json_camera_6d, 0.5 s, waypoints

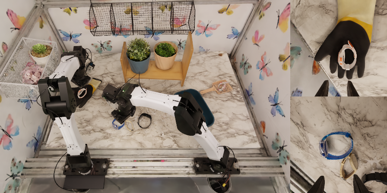R -114 108 872, -19 50 84, 67 -56 48, 39. L -364 -66 964, -32 42 85, 83 56 3, 25. Camera 883, -2 -55 -83
{"right": {"position": [-0.114, 0.108, 0.872], "rotation": [-0.717, -0.658, 0.230, 0.671, -0.562, 0.484], "gripper": 0.039}, "left": {"position": [-0.364, -0.066, 0.964], "rotation": [0.462, -0.715, 0.526, 0.828, 0.559, 0.033], "gripper": 0.025}}

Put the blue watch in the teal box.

{"right": {"position": [-0.149, 0.116, 0.867], "rotation": [-0.768, -0.614, 0.182, 0.606, -0.606, 0.514], "gripper": 0.040}, "left": {"position": [-0.364, -0.066, 0.964], "rotation": [0.462, -0.713, 0.527, 0.828, 0.560, 0.032], "gripper": 0.026}}
